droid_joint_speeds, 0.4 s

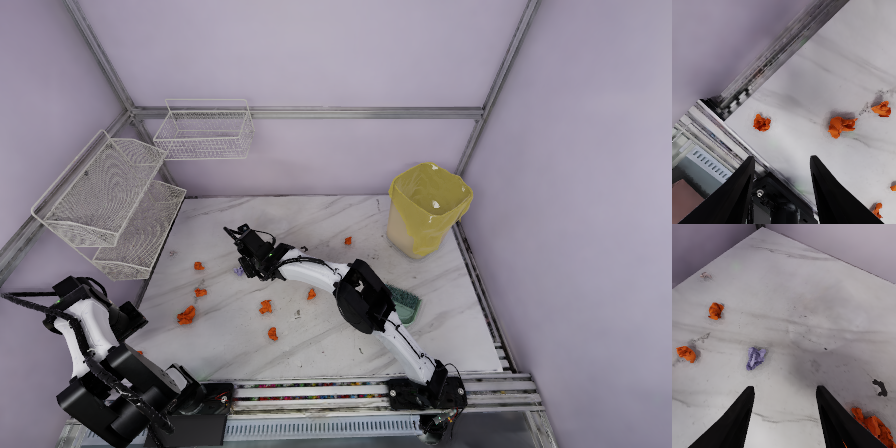R joints 55 135 112 -26 12 14, 377 185 101, 55 41 -73, 60 -80 -1, 60. L joints 50 66 50 -62 -1 1, 141 470 120, 13 15 -98, 74 -67 0, 52. Camera -130 -48 897, 63 -3 -78, -3 -100 2

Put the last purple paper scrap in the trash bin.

[0.09, 0.20, 0.16, 0.07, 0.03, -0.01, 0.35, 0.00, 0.00, 0.00, 0.00, 0.00, 0.00, 0.44]
